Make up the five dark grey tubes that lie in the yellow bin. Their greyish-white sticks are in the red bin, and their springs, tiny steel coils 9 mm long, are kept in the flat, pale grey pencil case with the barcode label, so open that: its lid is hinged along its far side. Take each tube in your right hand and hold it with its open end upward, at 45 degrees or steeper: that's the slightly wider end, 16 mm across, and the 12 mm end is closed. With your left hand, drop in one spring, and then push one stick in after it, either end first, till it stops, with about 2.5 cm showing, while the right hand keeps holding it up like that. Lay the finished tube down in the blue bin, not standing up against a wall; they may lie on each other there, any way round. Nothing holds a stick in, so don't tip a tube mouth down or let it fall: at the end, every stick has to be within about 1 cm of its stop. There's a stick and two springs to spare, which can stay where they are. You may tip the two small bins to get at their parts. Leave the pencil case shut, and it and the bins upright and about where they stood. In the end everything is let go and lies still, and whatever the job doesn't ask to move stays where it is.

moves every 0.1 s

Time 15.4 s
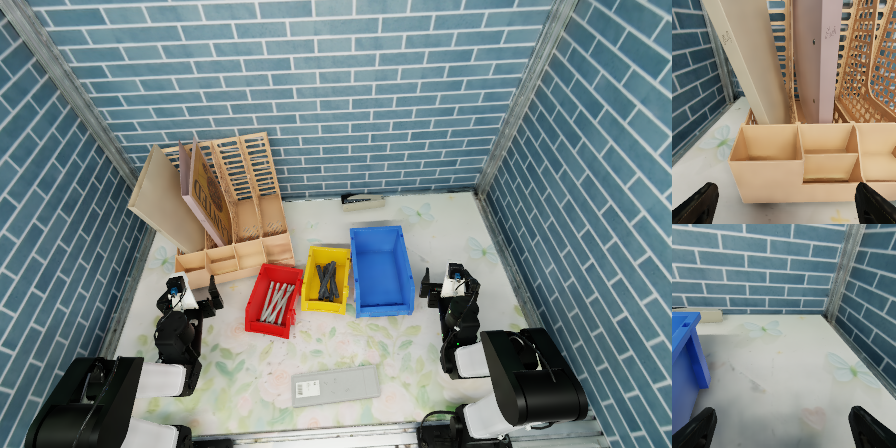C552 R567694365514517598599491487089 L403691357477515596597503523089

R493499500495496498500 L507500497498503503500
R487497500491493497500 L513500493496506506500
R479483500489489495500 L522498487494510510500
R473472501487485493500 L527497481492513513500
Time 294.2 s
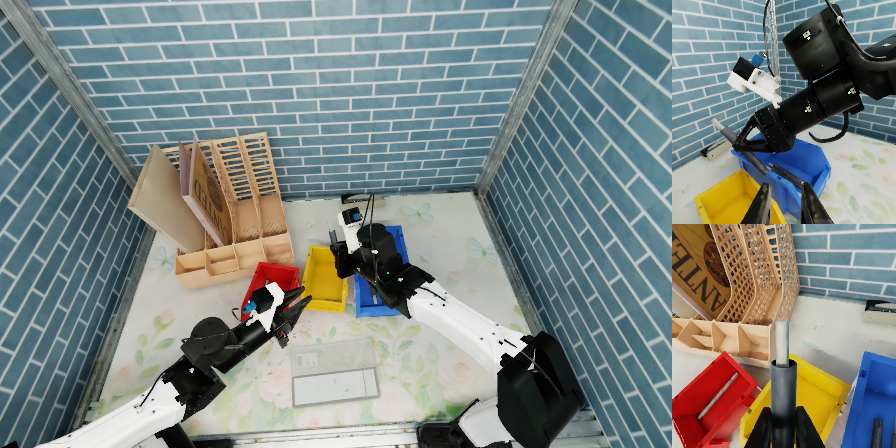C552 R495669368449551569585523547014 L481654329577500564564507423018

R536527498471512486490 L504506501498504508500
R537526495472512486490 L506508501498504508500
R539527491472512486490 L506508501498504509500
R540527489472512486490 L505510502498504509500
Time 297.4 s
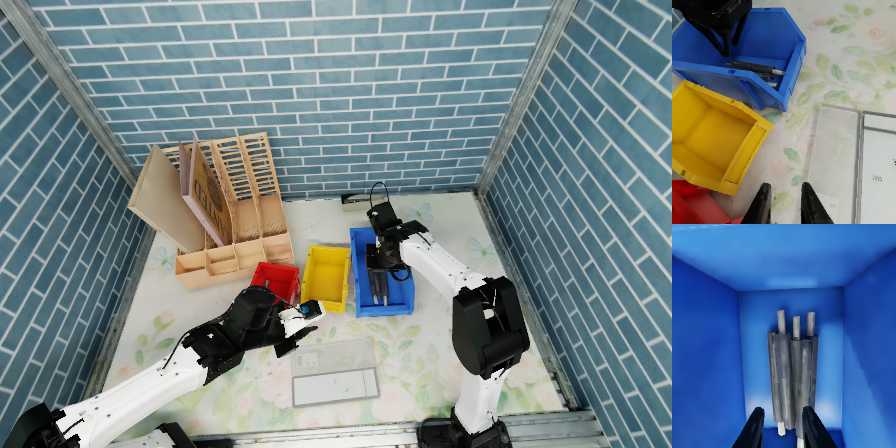C552 R524699372491594531600509502024 L481687326567564538534519408018

R501464468496494500500 L503505502499502506500
R498465467496488500500 L503506502499503507500
R496469471497487500500 L503505502499502506500
R495468475499481501500 L503506502499503506500
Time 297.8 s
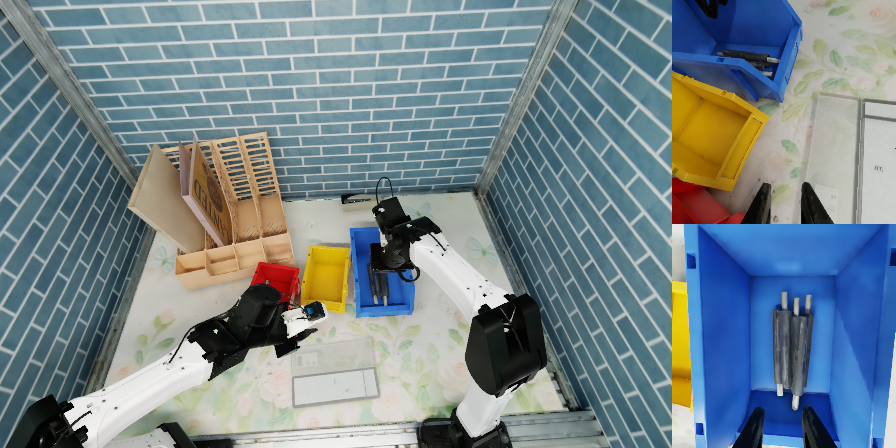C552 R525690366489595530599509507024 L481689326564568536531519407018

R495468478499477502500 L503507502498503507500
R495477476498473502500 L503509502498504508500
R495486474497471502500 L503510502498504509500
R495494473498471502500 L502511501497504509500
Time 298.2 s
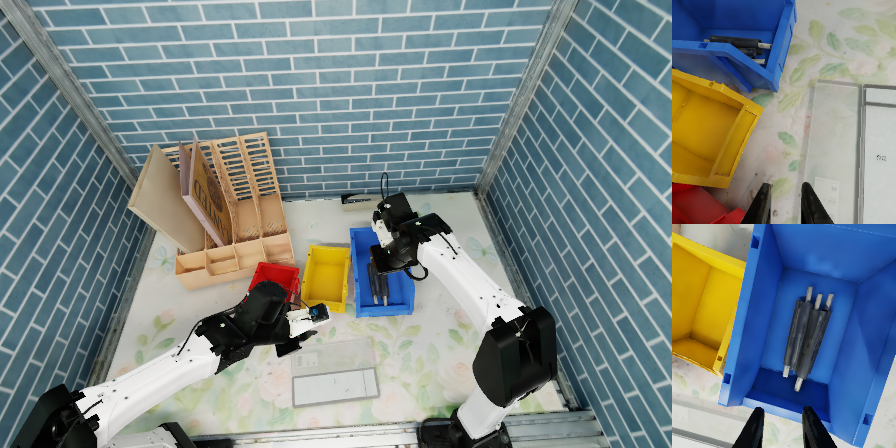C552 R522682361479594528594512531024 L481693326559575531526519405018

R494499474499470502500 L501511500497504509500
R493504472499470503500 L501511500497504509500
R493507472500470503500 L501511500497504509500
R494508472500470503500 L501512500497504509500
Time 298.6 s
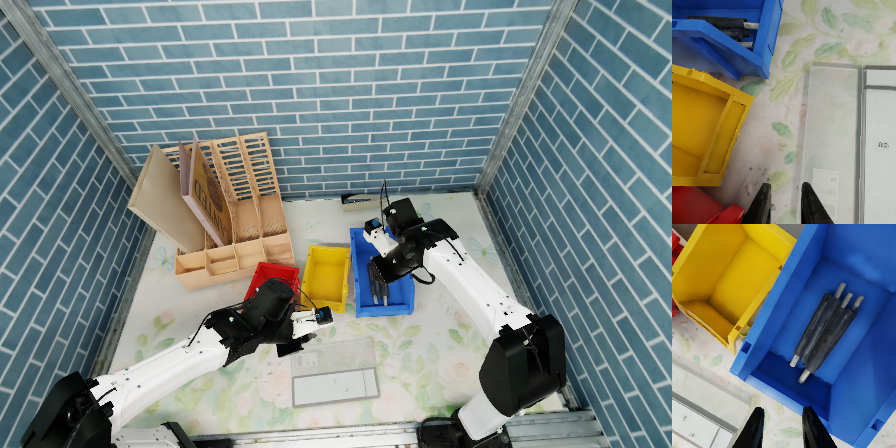C552 R521684355471593521582513555024 L480697326553581527521518404018

R494508472501470504500 L501512500497504509500
R494508472501470504500 L501512500497504509500
R494509471501470504500 L501512500497504509500
R494511470501469505500 L501512500497503509500
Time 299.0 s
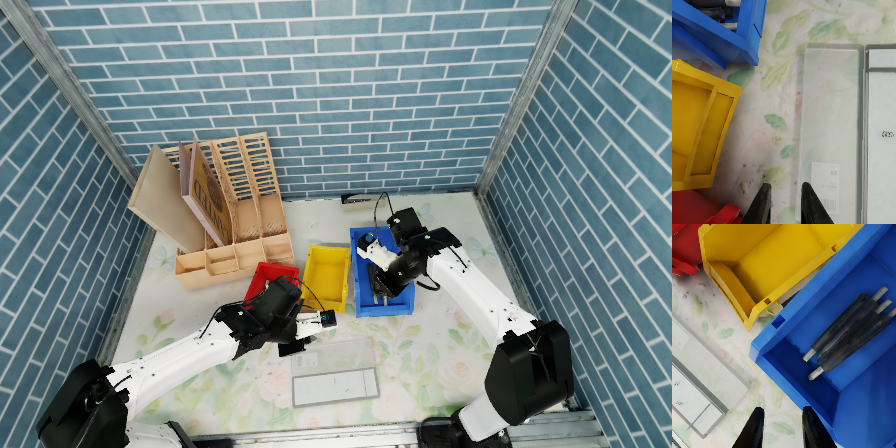C552 R520687348464592513564514575024 L480702326547586522516516403018

R495513469501470505500 L500512500497503509500
R496515467501470506500 L499513499496503509500
R495514467501470506500 L498514498496503509500
R492513466501469507500 L498513498496503508500
